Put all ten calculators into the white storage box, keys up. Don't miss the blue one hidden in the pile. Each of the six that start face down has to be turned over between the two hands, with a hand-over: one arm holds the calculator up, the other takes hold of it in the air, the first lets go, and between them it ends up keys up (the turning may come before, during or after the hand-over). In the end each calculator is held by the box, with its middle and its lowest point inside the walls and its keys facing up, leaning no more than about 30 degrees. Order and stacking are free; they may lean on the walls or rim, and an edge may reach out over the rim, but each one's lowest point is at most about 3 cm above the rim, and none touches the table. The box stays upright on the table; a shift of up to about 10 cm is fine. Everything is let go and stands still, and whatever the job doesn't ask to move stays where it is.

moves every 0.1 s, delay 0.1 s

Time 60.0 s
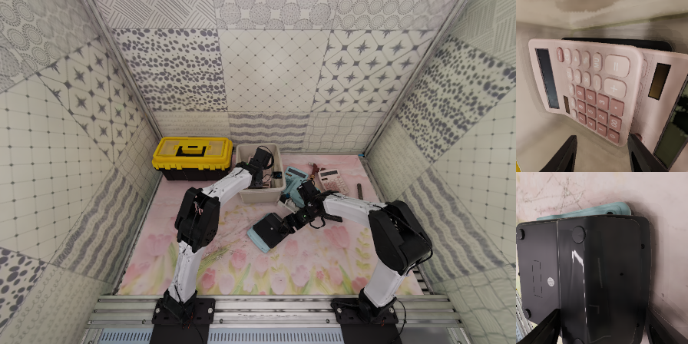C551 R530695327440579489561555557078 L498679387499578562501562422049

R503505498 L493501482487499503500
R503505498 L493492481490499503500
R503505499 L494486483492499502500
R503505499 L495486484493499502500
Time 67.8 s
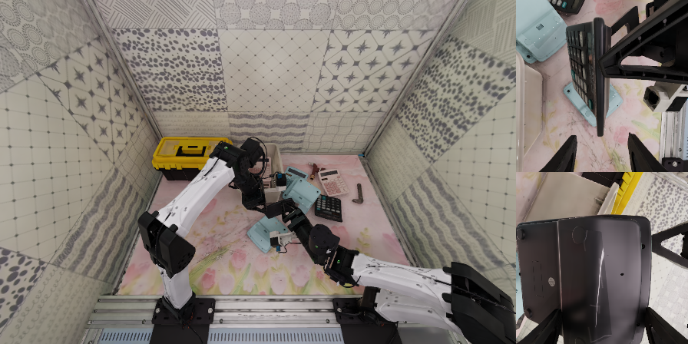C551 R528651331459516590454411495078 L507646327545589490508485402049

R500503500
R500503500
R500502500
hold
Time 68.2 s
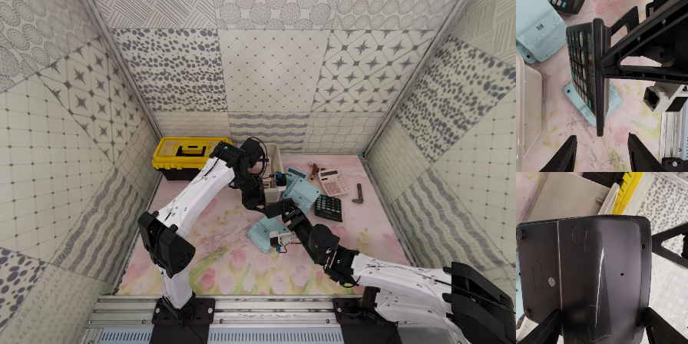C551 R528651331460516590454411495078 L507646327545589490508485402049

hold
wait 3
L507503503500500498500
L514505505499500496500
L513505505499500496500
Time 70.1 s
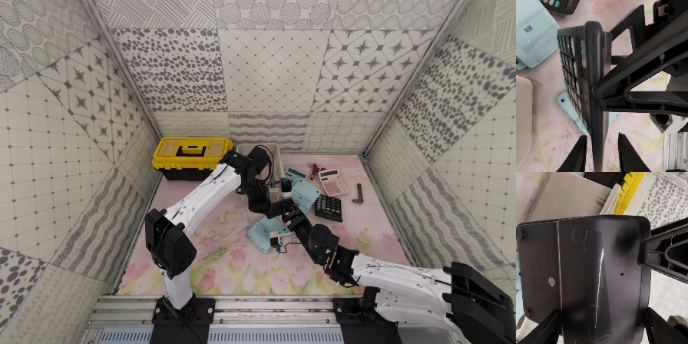C551 R528651331459517590453412495078 L511653327546588489507483402021

L504502499498501499488
L504502499498501499489
L504502499498501499489
L504502499
L504502499
L504502499
L503501499
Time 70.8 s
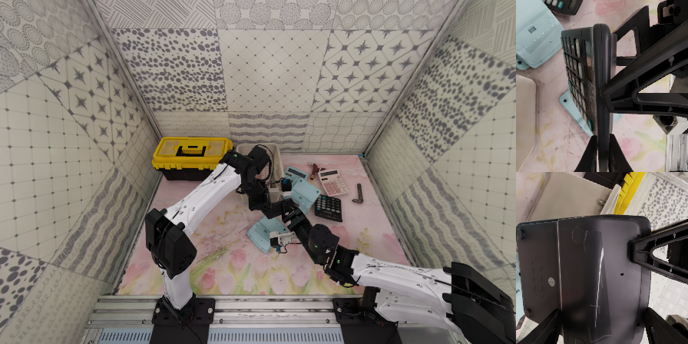C551 R528652331460517590453412496078 L512654327546588489508484402012

L503500499
L502500498
L501500498
L501500498
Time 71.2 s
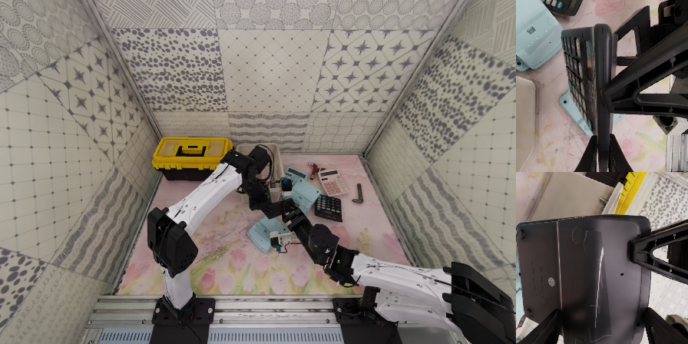C551 R528652331460517590453412496078 L512654328546588489507483402012

R499498500 L501499498
L501499498
L501499498
R499498500 L501500498
L501500498
L501500498
L501500498
L501500498
L501500498
L501500498
L501500498
hold
L501500498
R500500500500500501514
R501501500500501500514
R506504490499501499512
R513511480496502496500
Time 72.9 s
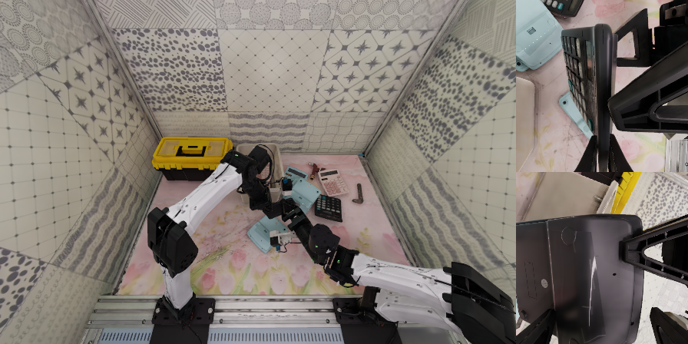C551 R528650331460515590454411495091 L513654328546588488508483402012

R518521461489498499500 L498501499
R522533446482495502500 L495503502503501503490
R515549446470497507500 L484500510511501508490
R509569452459500507500 L475493514518501512490
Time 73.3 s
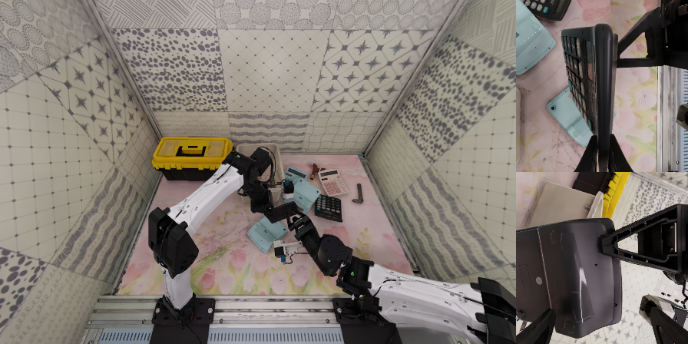C551 R530646319453513587465407495091 L514654324548586482504478403012

R502584468452508503500 L465472512528504515490
R499581478451515502500 L457450507536506517490
R497568488452523503500 L456428515547505515490
R498561492454528502500 L458415529554503512490
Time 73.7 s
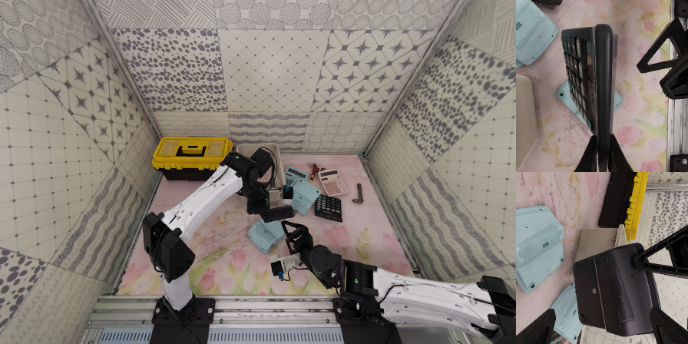C551 R524659310450539577478408532091 L509650323537593493498494400012

R502553495455533501500 L461435557550496512490
R504550496456536498500 L465459580543490513490
R510547497457539495500 L468489596530486516490
R515545497458542492500 L470506604521484517490
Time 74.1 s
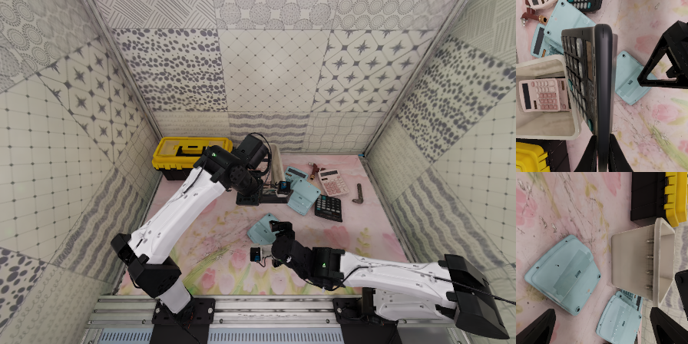C551 R514666311460561569497424565091 L503633328533591524491528405012

R520541496459544488500 L474514603517485516490
R523538493460545485500 L476515596515487514490
R526536491462545482500 L478510573514490511490
R529534489464546479500 L480505555513491508490
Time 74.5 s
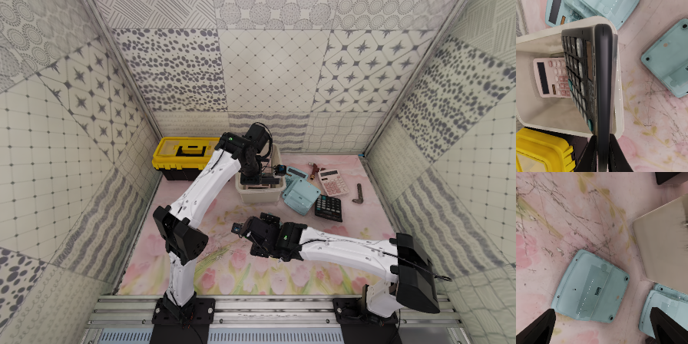C551 R504672316478581554528453583091 L499643355517593533495534406012

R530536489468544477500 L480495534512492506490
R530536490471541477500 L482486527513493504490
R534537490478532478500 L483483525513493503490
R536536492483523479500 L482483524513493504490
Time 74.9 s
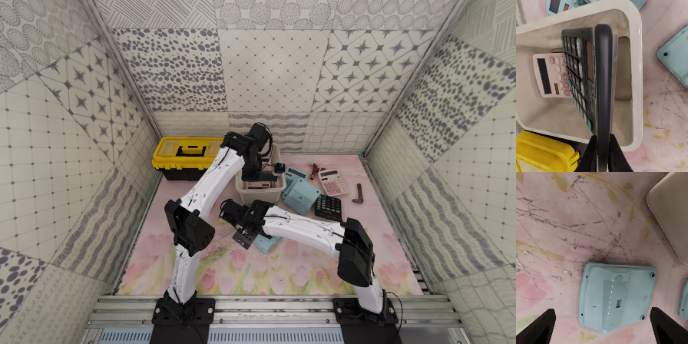C551 R496679321498595532562476575091 L498649363513593533495534406012

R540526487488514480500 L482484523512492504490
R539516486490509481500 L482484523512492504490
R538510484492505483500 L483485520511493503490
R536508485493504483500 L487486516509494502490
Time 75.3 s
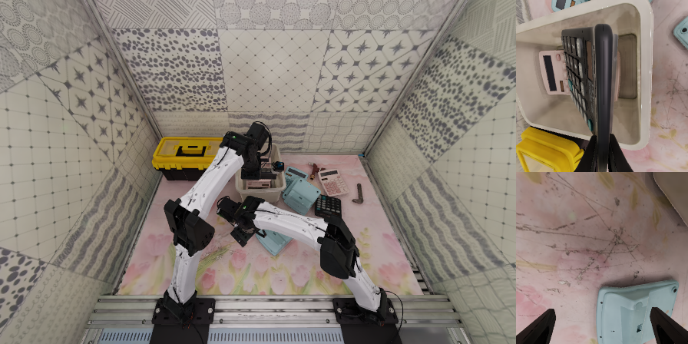C551 R496685322504597525570479568091 L497648364512592536495537407012

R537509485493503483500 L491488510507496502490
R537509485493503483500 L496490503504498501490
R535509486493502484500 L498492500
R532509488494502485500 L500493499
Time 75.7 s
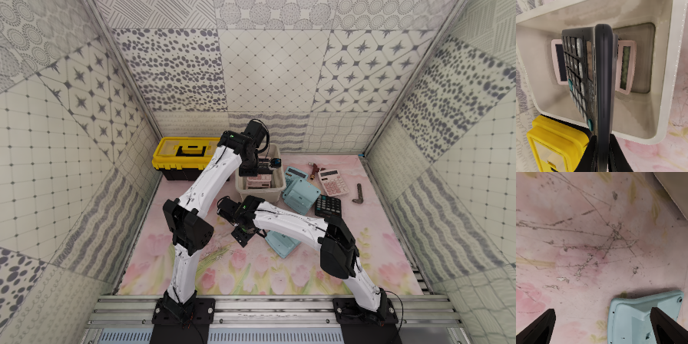C551 R498685322507597524571479567091 L494646369507590543498543410012

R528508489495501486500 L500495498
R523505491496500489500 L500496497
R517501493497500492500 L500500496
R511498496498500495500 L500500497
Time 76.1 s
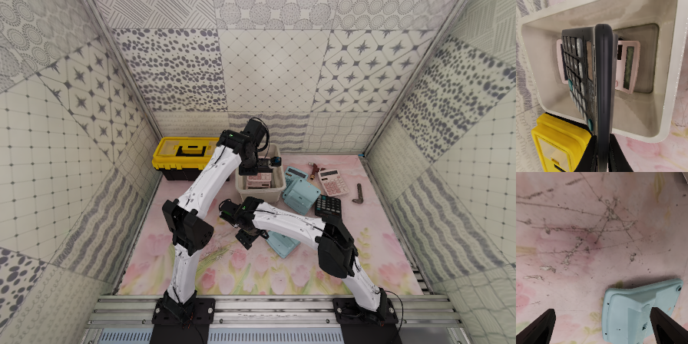C551 R503687320516597520570475567091 L494645369507589544499545411012

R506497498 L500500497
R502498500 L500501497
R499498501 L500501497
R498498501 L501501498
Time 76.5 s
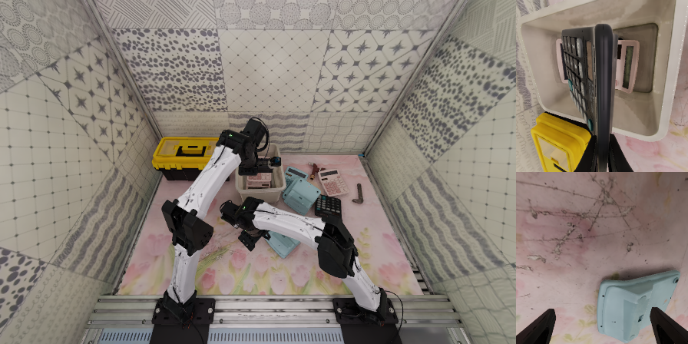C551 R506687318520596518569473567091 L494645369507589544499544410012

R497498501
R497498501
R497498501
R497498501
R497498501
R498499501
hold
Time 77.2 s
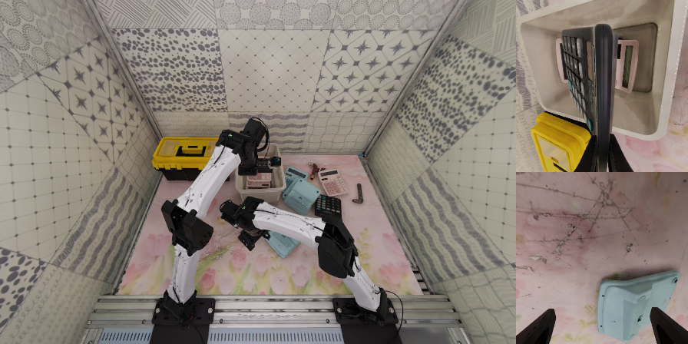C551 R506687319520596519569473567091 L494644369507589544499544410012

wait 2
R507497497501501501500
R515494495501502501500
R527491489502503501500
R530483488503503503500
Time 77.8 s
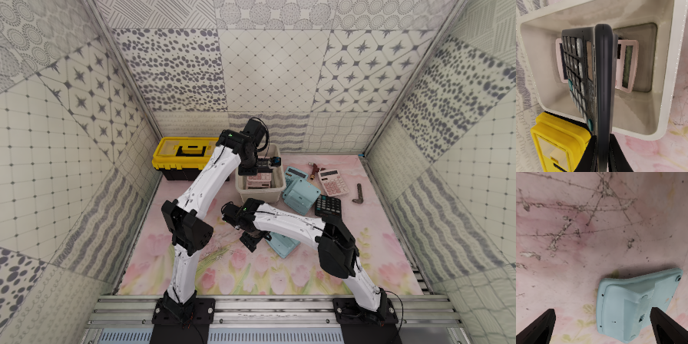C551 R507689318521596518569472567091 L494644369507589544499544410012

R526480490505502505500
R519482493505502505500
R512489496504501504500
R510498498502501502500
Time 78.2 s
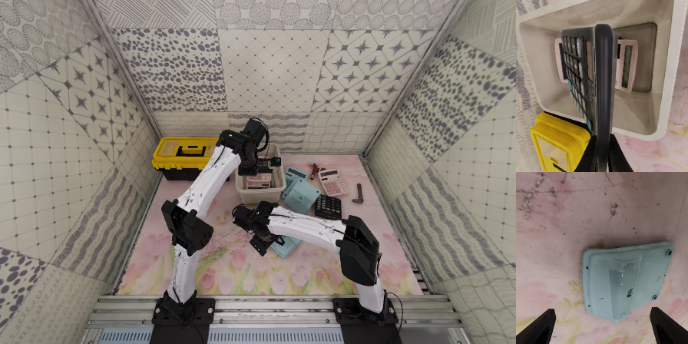C551 R517685314521596518571472565091 L494645369507590544499544410012

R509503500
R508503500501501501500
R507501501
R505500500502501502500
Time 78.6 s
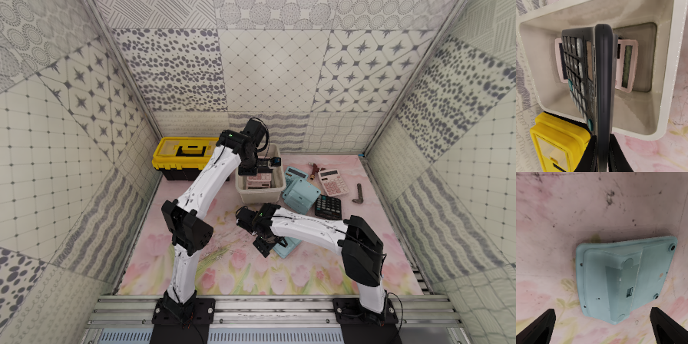C551 R520687313523596518571471564091 L494645369507590544499544410012

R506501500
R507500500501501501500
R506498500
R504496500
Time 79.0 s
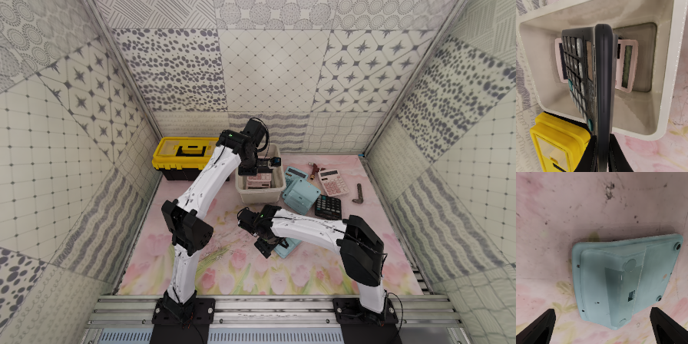C551 R521689313523596517571471564091 L494645369507590544499544410012

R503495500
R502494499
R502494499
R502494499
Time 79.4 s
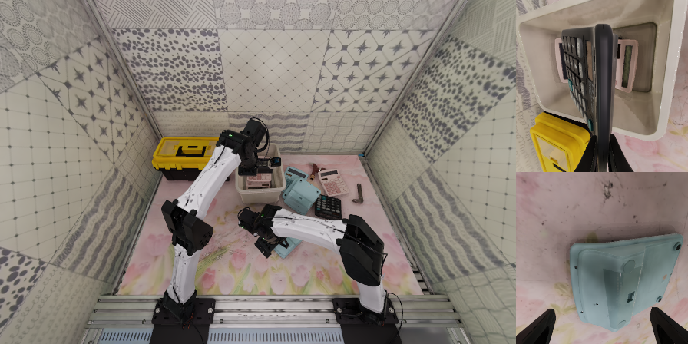C551 R522690313523596517572471563091 L494645369507590544499544410012

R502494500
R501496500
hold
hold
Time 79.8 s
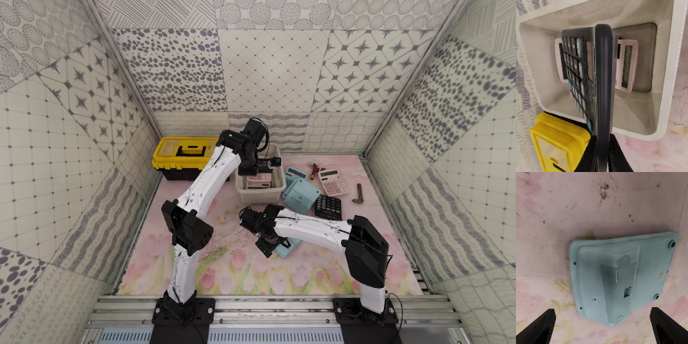C551 R522688313522596518572472563091 L494645369507590544499544410012

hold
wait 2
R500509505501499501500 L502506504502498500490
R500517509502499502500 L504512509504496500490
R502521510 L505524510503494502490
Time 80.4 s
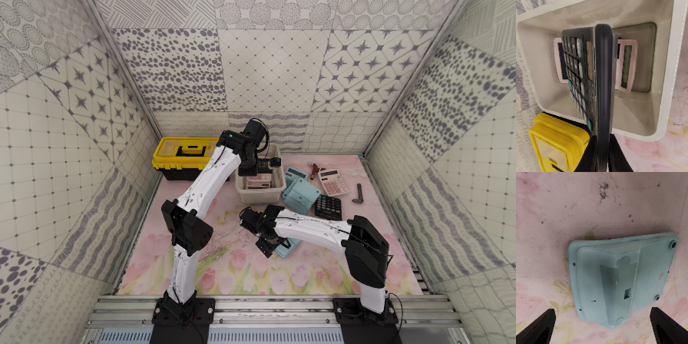C551 R522689313522596519572471563091 L494645369507590544499544410012

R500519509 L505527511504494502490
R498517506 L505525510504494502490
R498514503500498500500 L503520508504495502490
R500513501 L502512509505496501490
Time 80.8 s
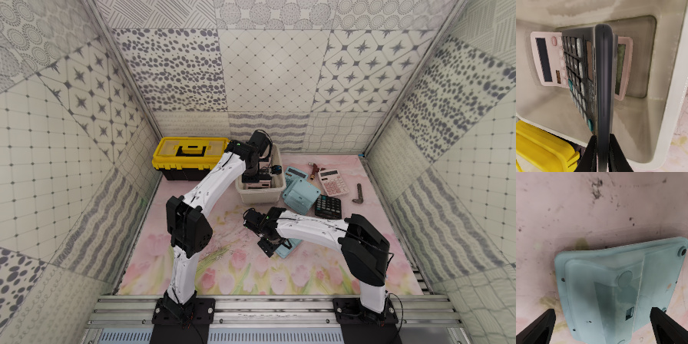C551 R524694315521596520574471561091 L494657369502591541502541409012

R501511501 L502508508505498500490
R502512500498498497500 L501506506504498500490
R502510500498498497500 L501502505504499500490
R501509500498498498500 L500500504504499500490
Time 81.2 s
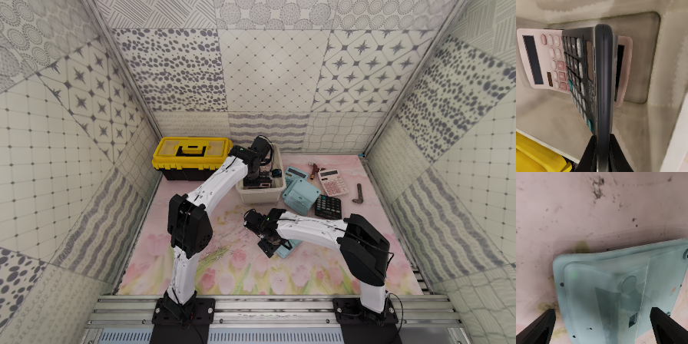C551 R524696315520596520574472561091 L495663369500591541503541409012

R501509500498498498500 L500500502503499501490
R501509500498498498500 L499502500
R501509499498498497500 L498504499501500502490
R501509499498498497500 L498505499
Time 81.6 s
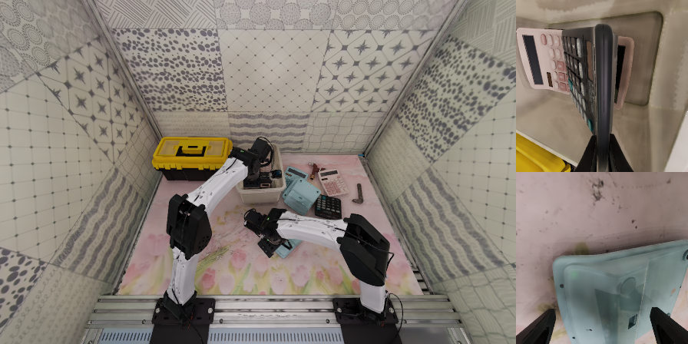C551 R524696315520596521574472561091 L495664369500590543504543410012

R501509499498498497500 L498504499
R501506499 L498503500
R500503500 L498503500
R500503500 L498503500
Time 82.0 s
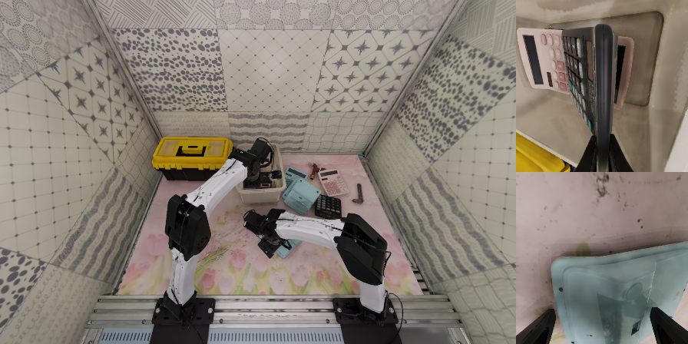C551 R524697315521596520572471563091 L495664369500590543504543410012

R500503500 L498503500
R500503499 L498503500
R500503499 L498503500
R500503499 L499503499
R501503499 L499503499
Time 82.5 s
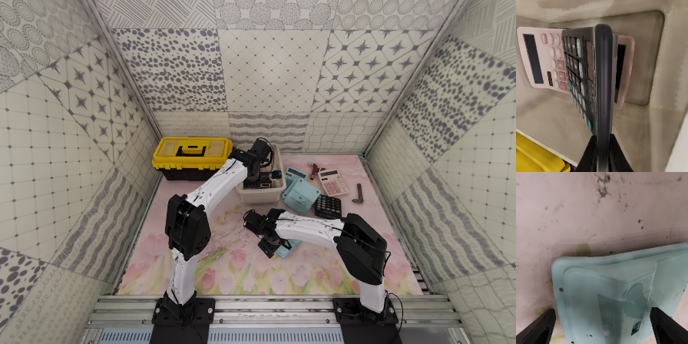C551 R524697315521596520572471563091 L495664369499590544504544410012

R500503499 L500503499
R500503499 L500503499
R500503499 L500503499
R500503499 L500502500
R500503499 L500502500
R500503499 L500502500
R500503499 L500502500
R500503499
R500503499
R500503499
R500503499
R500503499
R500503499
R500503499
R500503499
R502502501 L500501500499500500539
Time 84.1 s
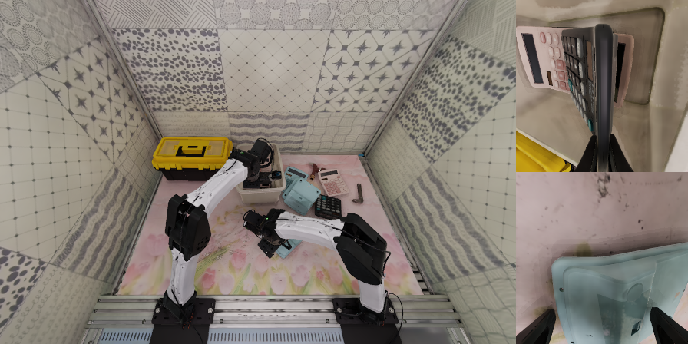C551 R524697315521596520572471563091 L494665369499590544503544410012

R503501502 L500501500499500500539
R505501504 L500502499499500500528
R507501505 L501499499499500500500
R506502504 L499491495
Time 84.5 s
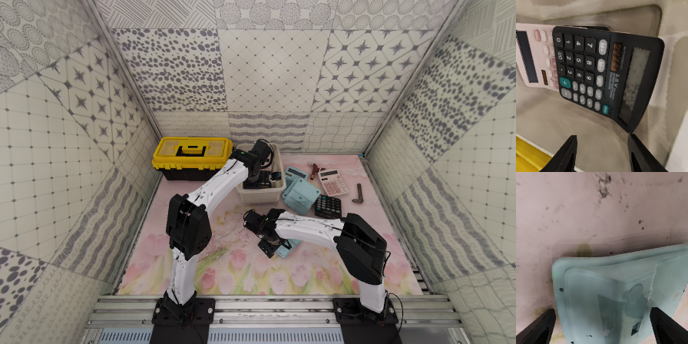C551 R524697315521596520572471564091 L494666368498591542502542409049

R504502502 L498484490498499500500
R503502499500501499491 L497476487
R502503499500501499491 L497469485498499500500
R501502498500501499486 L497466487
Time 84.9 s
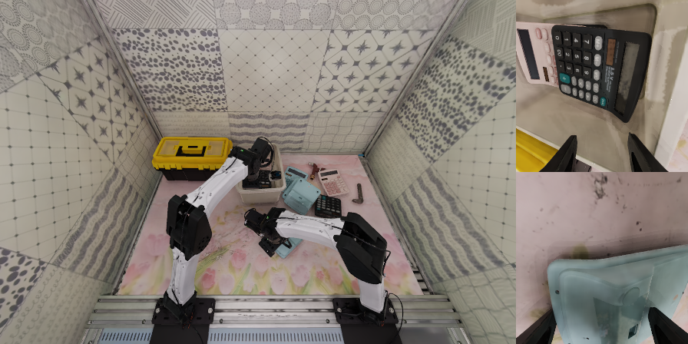C551 R525698316521596519572472564085 L494662367497591541502541409049

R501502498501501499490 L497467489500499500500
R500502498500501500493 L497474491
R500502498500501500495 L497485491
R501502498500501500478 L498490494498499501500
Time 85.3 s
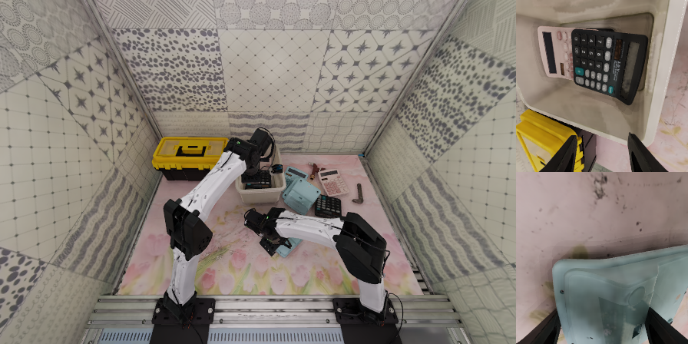C551 R525698316521596519571471564078 L494651365499590543502543410049

R500502498500501500478 L499493497499499500500
R500502498500501500479 L500493499
R500502498 L501492500501499499500
R501502498 L501492501
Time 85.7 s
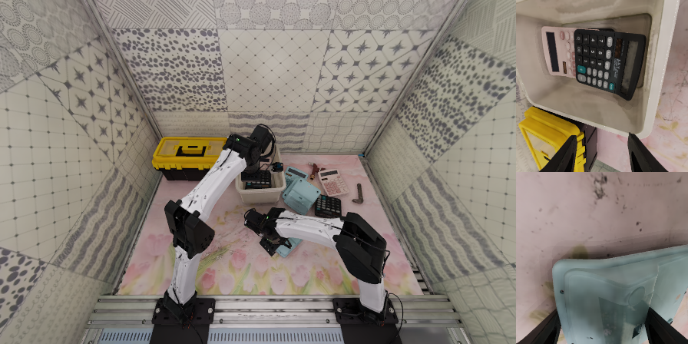C551 R525698316521596519571471564078 L494648365499590543502543410049

R501502499 L501493501501499498500
R501502499 L502493501
R501502499 L501496500
R501502499
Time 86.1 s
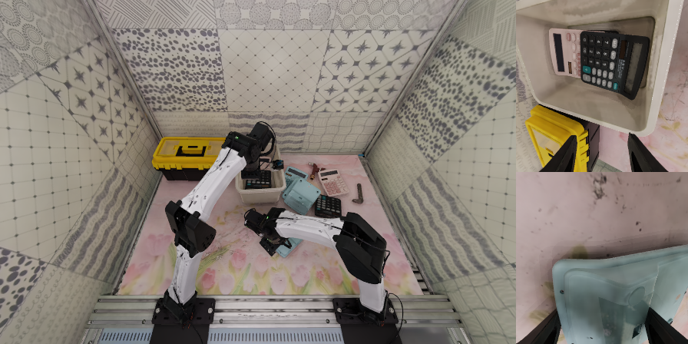C551 R525698316521596519572471564078 L494645366499590544502544410049

R501502499
R501502499
R501502499
R501502499
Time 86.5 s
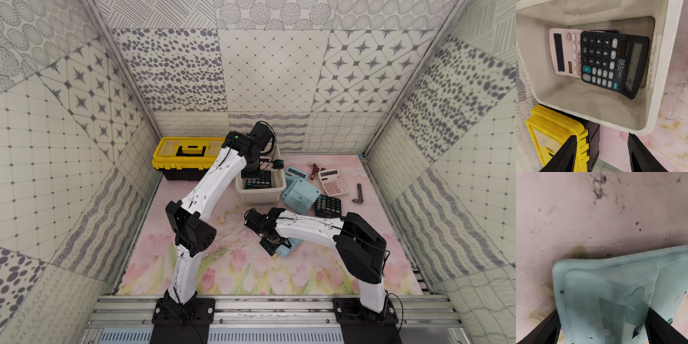C551 R525698316521596519572471564078 L494645366499590544502544410049

R501502499
R501502499
R503491497499501499490 L501497496499499498500
R505481495498500498490 L501495491497498496500
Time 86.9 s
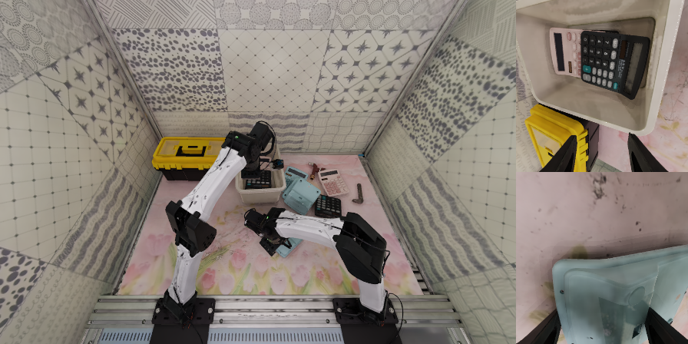C551 R525698316521596519572471563078 L494645366499590544503544410049

R499468497500494502490 L504492484494497490500
R492454501502488506490 L506490479492496486500
R486443508511475516490 L509490473490494480500
R483433512520463525490 L511486468488492476500
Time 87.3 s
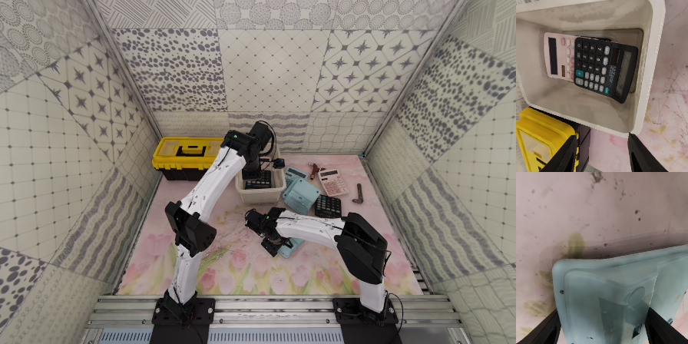C551 R526695315522596519569471567078 L496645362506592538509537408049

R490436512527456527490 L509485464486490474500
R492444515532454526490 L508483465486489473500
R492452519537455522490 L508486466483488474500
R490454521540456521490 L510487468482488474500
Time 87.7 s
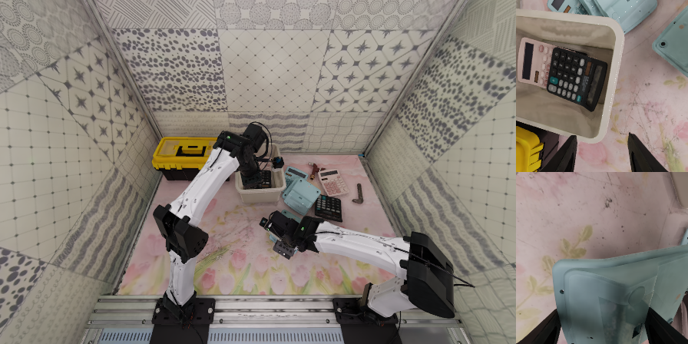C551 R530684314492592538546469583078 L499644352523594525525519405049

R488449523544457520490 L512485470481487475500
R484443524548458520490 L511485468479487477500
R481438526552459517490 L512480469478486478500
R479433526555460515490 L510479469476486479500
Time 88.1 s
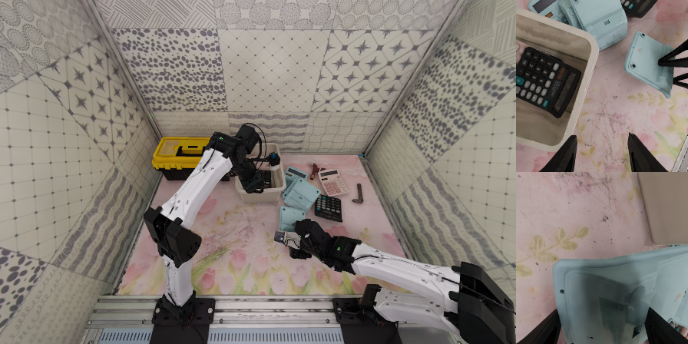C551 R536683317464576555519448584078 L502643345540591511540494408049

R477429527558461512490 L510477469475486480500
R476425527560462510490 L509476470474486481500
R475422527563465507490 L511476473475488482500
R475422525565467504490 L512476475477489483500
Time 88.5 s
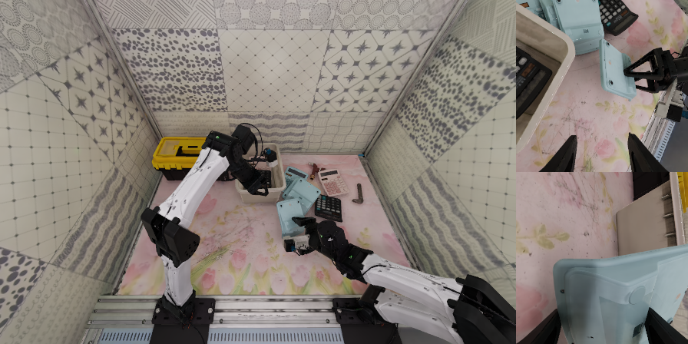C551 R537679324443552564497421562078 L506640338554584497549465420049

R477425522566470501490 L514482480481492485500
R480425520567473499490 L515488483484494487500
R484428517565477498490 L512496485488498491500
R488432513563481498490 L510500487492500494500
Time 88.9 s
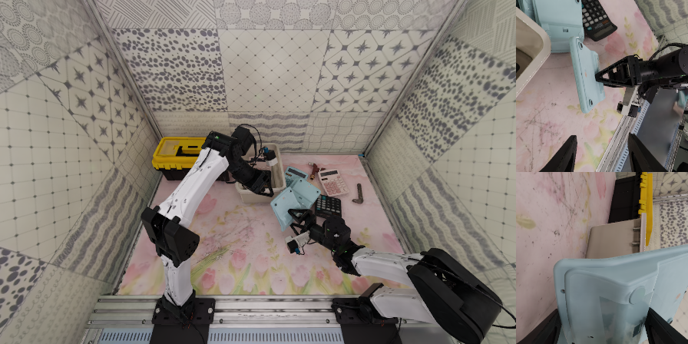C551 R534675331430531564483405528078 L510637334563576488551447433049

R491443509550486499490 L507497491497501495500
R493454506538491500490 L504496493499501496500
R494455503529493503490 L503494494500502497500
R494457501524495504490 L502494494501502497500
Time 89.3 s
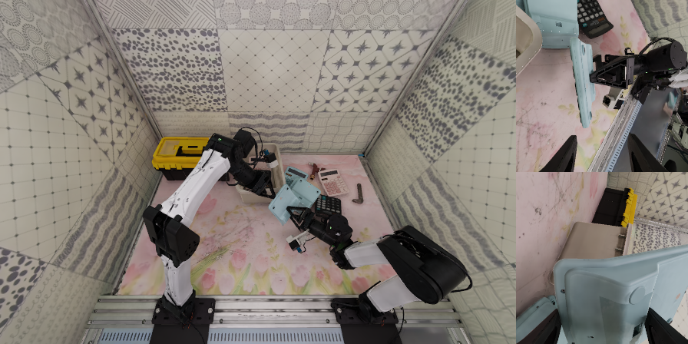C551 R533672336423515562474404491078 L511639333566574484551441438049

R495458501520496505490 L502493494501502497500
R495460500518496505490 L501494494501502497500
R495463500516496505490 L501494495501501497500
R495465500515496505490 L500495496
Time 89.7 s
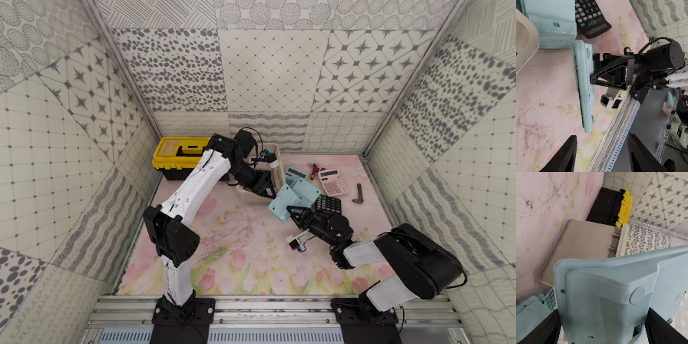C551 R532670336422511561475405484078 L512639332566573483550440438049

R496467501513497504490 L500494497
R497472502511498504490 L500495498
R499478502508499503490
R500488501504500502490
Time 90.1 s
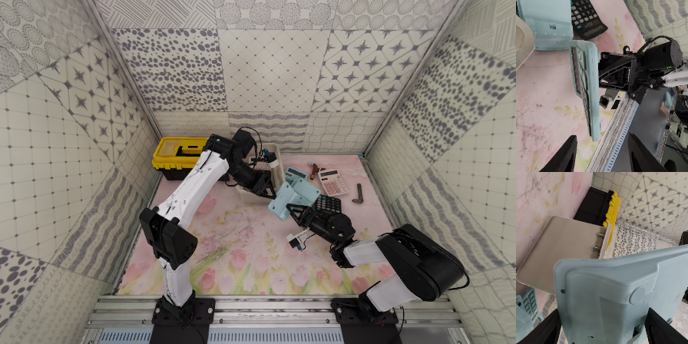C551 R531663336420502559478406474078 L512637331568572483549439437049

R501496500 L500502501
hold
hold
R500503501
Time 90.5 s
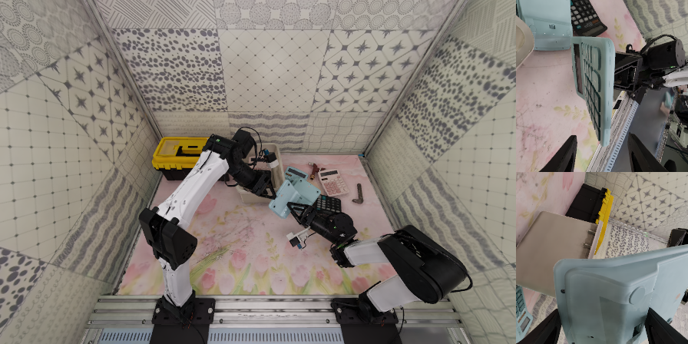C551 R531660336419499559480407471078 L512637331568572483549439437049

R500503501
R500503500
R500503500
R500503500
R500503500
R500503500
R500502500
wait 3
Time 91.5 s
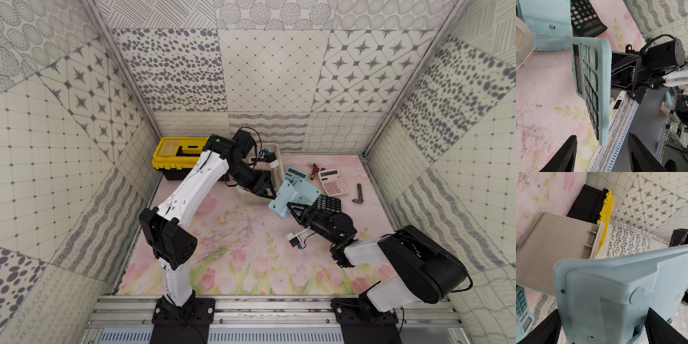C551 R531661336419500559479406472078 L512637331568572483549439437049

hold
hold
hold
hold
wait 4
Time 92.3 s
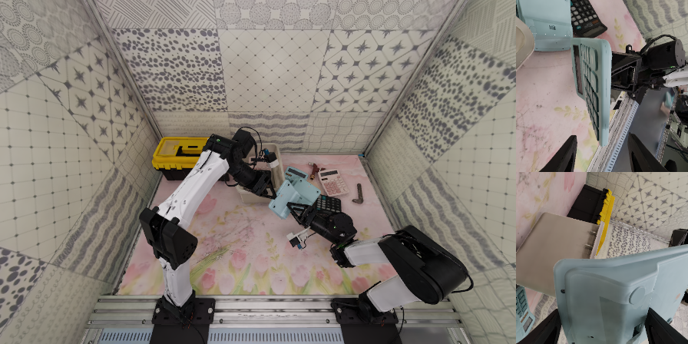C551 R531661336419500559479406472078 L512637331568572483548439437049

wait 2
L499502504505496507500
L498504507509492513500
L502501507513490516500
L504495506516489516500
L508494506515491510500
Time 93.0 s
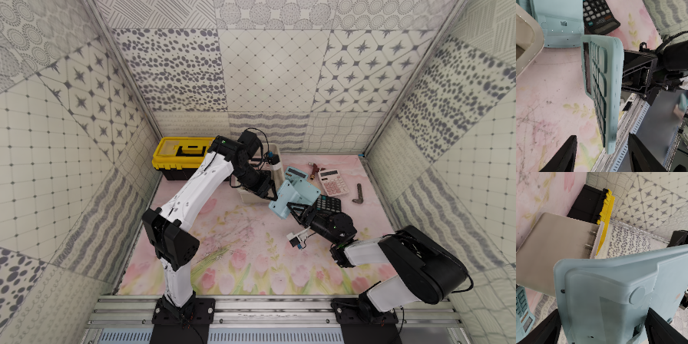C551 R531661336419500559479406472078 L513640332559580490557450435049

L510495506512493505500
L508502504508495502500
L507511500503496501500
L503509499502497500460
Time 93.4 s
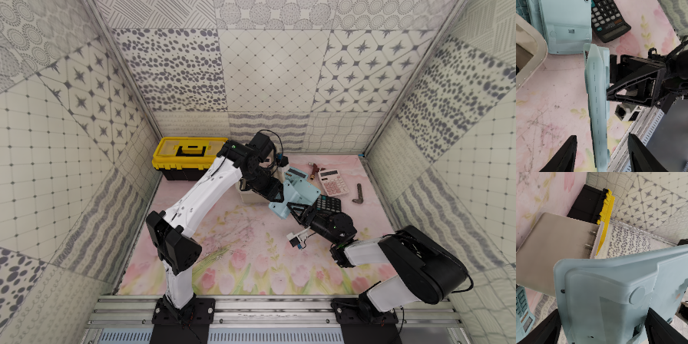C551 R531661336419500559479406472078 L518640332553585498561460432049

L501500500502497499460
L500492501504497498470
L498491502504497499485
L498491502504497499486
